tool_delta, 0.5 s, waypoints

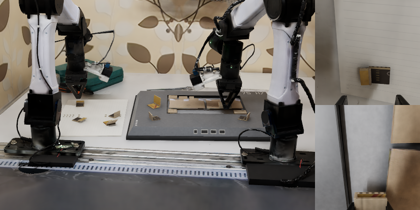R 207 473 1219, -5 100 7, 3 -6 100, 26. L -265 482 1352, -2 99 16, 9 16 -98, 49. Camera 534, 0 37 93, 100 0 0

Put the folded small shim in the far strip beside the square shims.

R496497513505497500498 L501500500500501500501
